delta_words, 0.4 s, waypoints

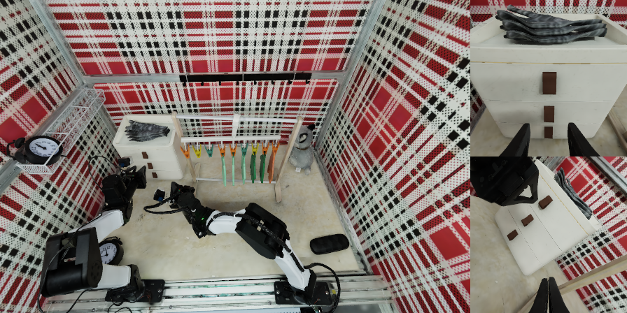R -255 705 474, -58 7 81, 53 -72 45, 0. L -416 688 546, 1 17 98, 100 0 -1, 36. Camera 885, 0 75 67, 100 0 0

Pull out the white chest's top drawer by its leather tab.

R left 63 down 68 away 50 tipaway 17 ccw 9 tipright 20 L left 1 down 3 away 44 tipnear 1 cw 1 open 1
